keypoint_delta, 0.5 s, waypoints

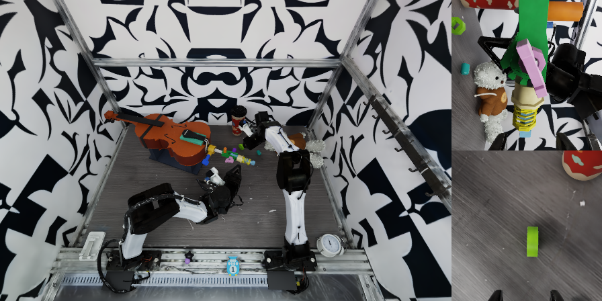R 125 811 673, -35 87 35, 75 3 66, 32. L 63 726 459, 38 0 92, 3 -100 -1, 35. Camera 897, 1 79 61, 100 -1 0

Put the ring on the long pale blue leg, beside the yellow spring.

R490515512509500510503497502 L500500500500495500500504500
